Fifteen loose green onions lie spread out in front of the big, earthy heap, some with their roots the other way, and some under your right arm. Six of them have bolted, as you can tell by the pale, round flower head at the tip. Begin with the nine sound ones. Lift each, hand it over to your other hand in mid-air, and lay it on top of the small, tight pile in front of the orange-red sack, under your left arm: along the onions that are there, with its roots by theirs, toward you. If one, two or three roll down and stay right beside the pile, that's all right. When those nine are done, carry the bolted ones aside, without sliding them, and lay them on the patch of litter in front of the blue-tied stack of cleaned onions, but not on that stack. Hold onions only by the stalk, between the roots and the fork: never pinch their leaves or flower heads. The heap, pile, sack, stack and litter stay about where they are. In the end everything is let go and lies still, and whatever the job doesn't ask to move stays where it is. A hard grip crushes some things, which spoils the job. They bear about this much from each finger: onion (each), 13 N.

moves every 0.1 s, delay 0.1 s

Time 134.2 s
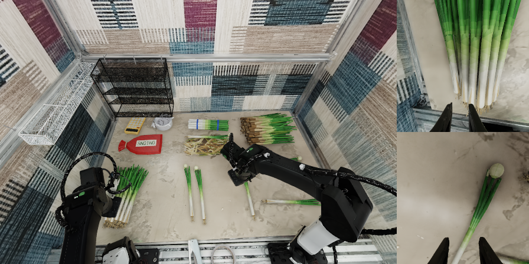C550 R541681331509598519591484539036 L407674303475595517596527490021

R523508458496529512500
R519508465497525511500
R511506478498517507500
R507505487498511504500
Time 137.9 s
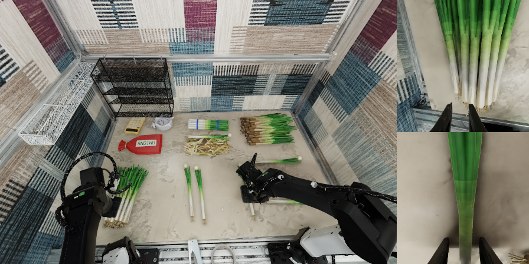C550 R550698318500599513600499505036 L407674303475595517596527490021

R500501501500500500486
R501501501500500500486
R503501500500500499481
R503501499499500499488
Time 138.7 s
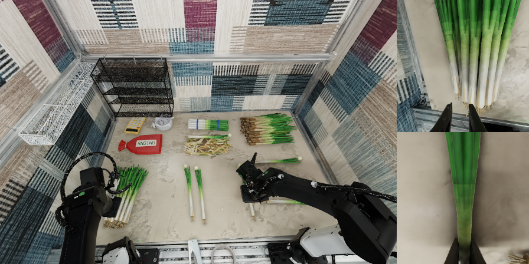C550 R550696318501599512600499505013 L407674303475595517596527490021

R485442527503482495500
R481453540503469490500
R478476549503460485500
R478492553503455482500
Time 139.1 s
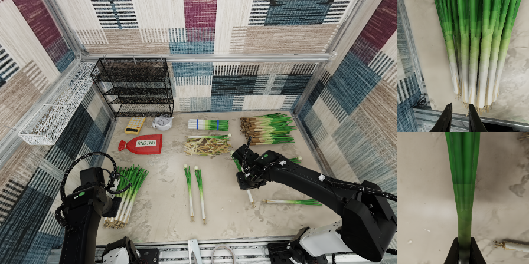C550 R543681329501599517597496522013 L407674303475595517596527490021

R477497556505453483500
R474495561508452485500
R470492565511451488500
R468491568513451489500
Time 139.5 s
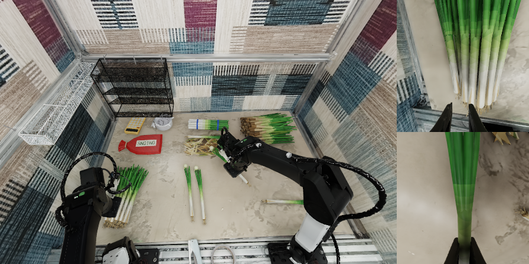C550 R535683347507598521576481562013 L407674303475595517596527490021

R467491570515451491500
R465491571516451493500
R464491572517451495500
R461490573518451497500
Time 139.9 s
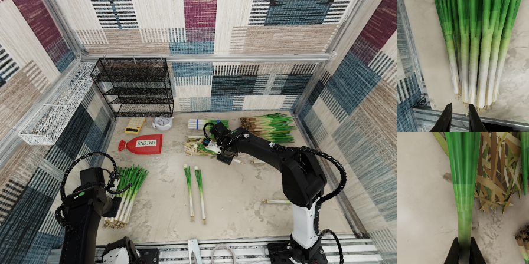C550 R526685367503594534538468587013 L407674303475595517596527490021

R461489568515461499500
R460488562511472501500
R464488551507483502500
R470489540504490502500
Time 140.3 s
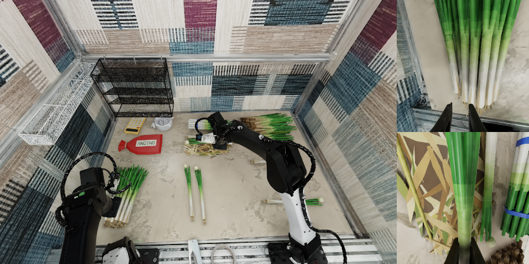C550 R517686390492589545507456589013 L407674303475595517596527490021

R483496518500494501500
R492503504498496500500
R497510494497498500500
R497513496
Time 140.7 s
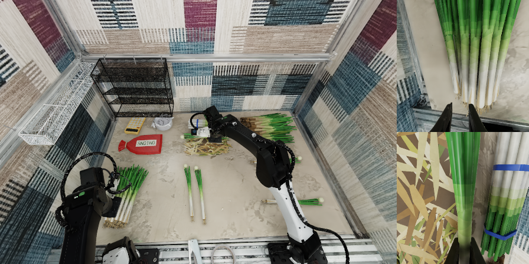C550 R512685398490588547501453588013 L407674303475595517596527490021

R496518496
R495518499
R493514502501499503500
R493512503501499503500
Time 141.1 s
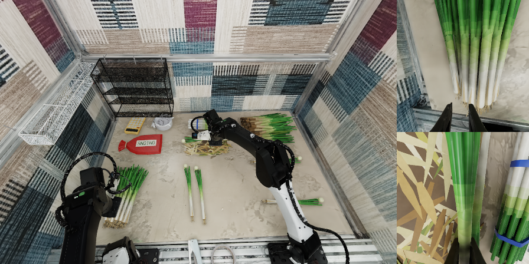C550 R513691396491589545500455589013 L407674303475595517596527490021

R493507503501499503500
R493503502501499503500
R494501501501499503500
R494500500
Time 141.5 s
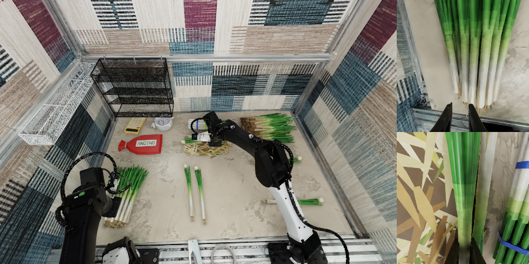C550 R513694397490589545500454589013 L407674303475595517596527490021

R495500500
R495499500
R496499500
R497499500
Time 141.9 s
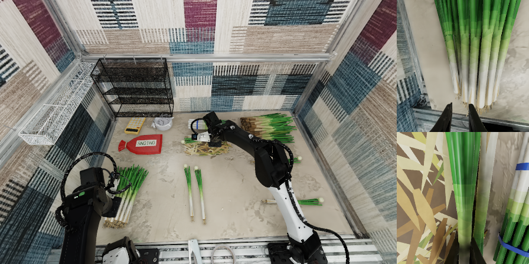C550 R512694397489588546501454589013 L407674303475595517596527490021

R498499500
hold
hold
R499498501
